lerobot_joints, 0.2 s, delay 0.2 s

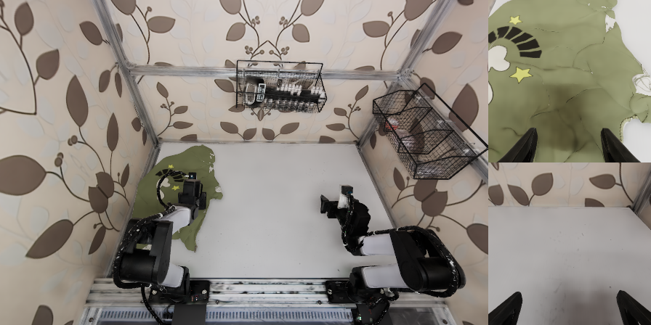R joints 3 79 8 53 3 0, 332 -292 91, 95 1 -32, 1 -100 0, 93. L joints -7 82 32 3 -13 -4, 349 301 60, 68 15 -72, 9 -99 -12, 63. Camera -152 99 890, 64 -2 -76, 0 -100 2
{"right_j1.pos": 2.9, "right_j2.pos": 78.8, "right_j3.pos": 7.6, "right_j4.pos": 52.8, "right_j5.pos": 2.7, "right_j6.pos": 0.1, "right_grip.pos": 100, "left_j1.pos": -6.7, "left_j2.pos": 81.9, "left_j3.pos": 31.9, "left_j4.pos": 2.6, "left_j5.pos": -12.7, "left_j6.pos": -4.2, "left_grip.pos": 68}

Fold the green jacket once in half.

{"right_j1.pos": 2.9, "right_j2.pos": 78.8, "right_j3.pos": 7.6, "right_j4.pos": 52.8, "right_j5.pos": 2.7, "right_j6.pos": 0.1, "right_grip.pos": 100, "left_j1.pos": -10.6, "left_j2.pos": 86.5, "left_j3.pos": 45.4, "left_j4.pos": -21.6, "left_j5.pos": -5.1, "left_j6.pos": 4.3, "left_grip.pos": 68}
